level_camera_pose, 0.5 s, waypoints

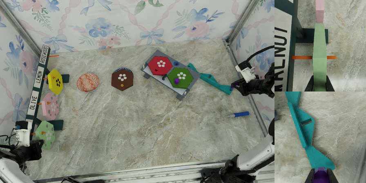R 470 773 443, -32 78 54, 87 2 49, 19. L -417 729 153, 3 81 58, 99 -9 7, 15. Camera 853, -2 88 47, 100 2 0
R618693361468578554587502549019 L396682288503581558599491507015

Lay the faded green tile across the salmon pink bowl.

R618697360468578554587502549000 L396682288503581558599491508000
